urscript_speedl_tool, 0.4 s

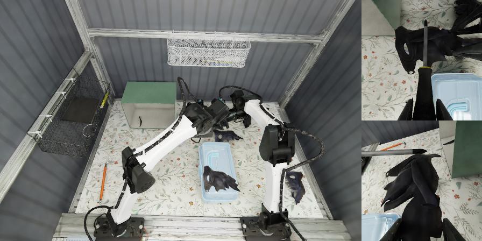R 148 707 548, -88 47 -7, 5 24 97, 46. L 76 625 444, 0 86 51, 100 1 -2, 25. Camera 877, 1 78 62, 100 -1 0

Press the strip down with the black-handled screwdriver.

speedl(in_tool([-0.076, 0.025, -0.080, -0.10, 0.04, -0.02]), a=5) # right
rq_move(157) # right
speedl(in_tool([-0.014, -0.001, -0.016, -0.07, 0.29, -0.10]), a=5) # left
rq_move(201) # left
